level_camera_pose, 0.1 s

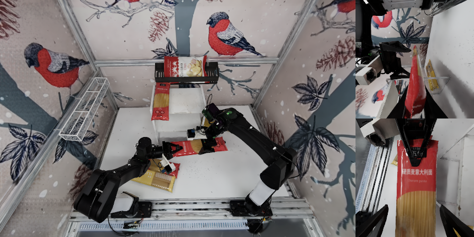R 98 666 374, -49 87 -9, -17 0 99, 94. L 3 686 357, 99 7 16, -6 100 -3, 23. Camera 900, -1 77 64, 100 1 0
R524666343451587491483500599094 L501671339599507516494600497023

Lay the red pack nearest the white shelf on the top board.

R527663343452587493485500599094 L499674341599507515493600499000
